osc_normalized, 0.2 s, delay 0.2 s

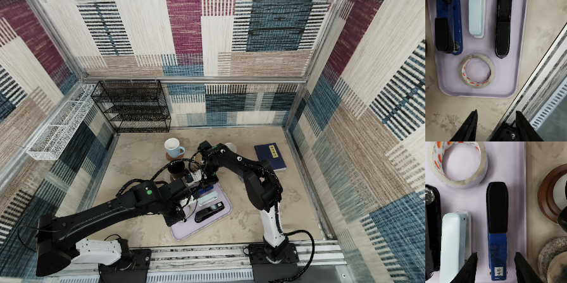R 298 -14 80, -16 38 -91, 91 41 1, 43. L 131 77 168, 10 -17 -98, -88 -48 -1, 43. Camera -103 -59 901, 63 -1 -78, -4 -100 -1

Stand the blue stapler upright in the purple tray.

[-0.007, -0.163, 0.129, 0.003, -0.010, -0.113, 0.05, 0.000, 0.000, 0.000, 0.000, 0.000, 0.000, 0.05]
